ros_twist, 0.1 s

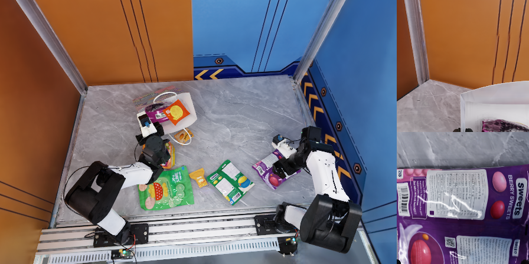R 210 -347 82, 23 11 -97, 48 -88 1, 91. L 385 207 217, 90 43 5, 43 -90 0, 3. Camera -125 19 954, 51 -3 -86, -7 -100 -1

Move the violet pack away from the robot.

right_twist: {linear: {x: 0.001, y: -0.004, z: 0.001}, angular: {x: 0.00, y: 0.00, z: 0.00}}
right_gripper: {position: 0.092}
left_twist: {linear: {x: 0.000, y: 0.000, z: 0.000}, angular: {x: 0.00, y: 0.00, z: 0.00}}
left_gripper: {position: 0.000}
